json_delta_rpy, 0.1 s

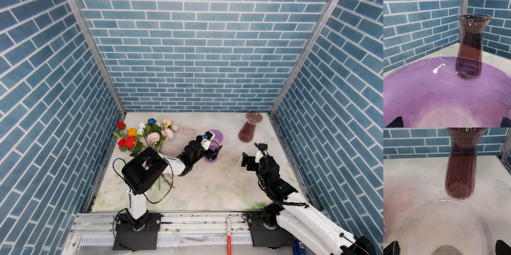R 276 -263 168, 93 -5 -37, -6 -100 0, 92. L 357 -64 167, 68 -71 -16, -72 -69 1, 92. Camera -145 73 876, 65 -2 -76, -1 -100 1

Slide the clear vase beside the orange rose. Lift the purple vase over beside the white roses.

{"right": {"position": {"x": 1.6, "y": -0.6, "z": -1.7}, "rotation": {"roll": -0.2, "pitch": 0.2, "yaw": -0.3}}, "left": {"position": {"x": -0.1, "y": -0.3, "z": 0.1}}}
